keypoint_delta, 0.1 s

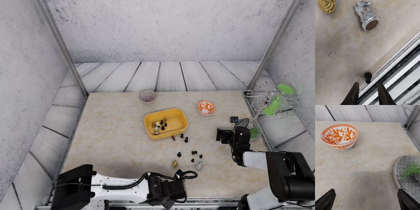R 374 806 514, 7 48 88, 100 -5 -5, 96. L 37 838 202, 24 94 24, 72 0 -70, 28. Camera 887, -1 76 66, 100 1 0

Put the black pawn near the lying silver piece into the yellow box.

R500500500 L499499500503501497496501503
